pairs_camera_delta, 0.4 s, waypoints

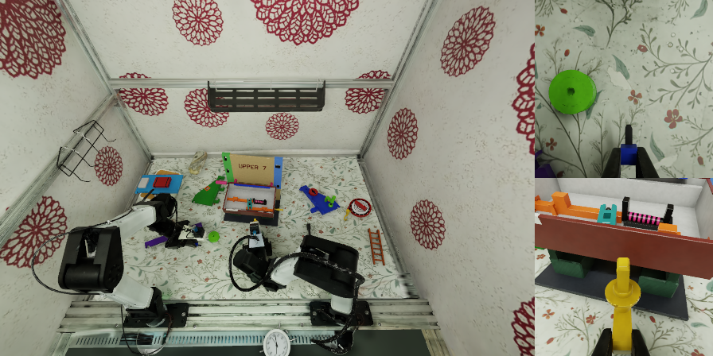R -42 213 868, -8 -54 84, 99 -10 3, 12. L -283 252 865, 49 60 63, -14 77 -62, 11. Camera 879, 0 -64 -77

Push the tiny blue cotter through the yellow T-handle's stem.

R: position x=+0 y=+0 z=+0 grip=-12 | L: position x=-1 y=-1 z=-6 rotation rx=-0.6 ry=-0.2 rz=+0.2 grip=-11
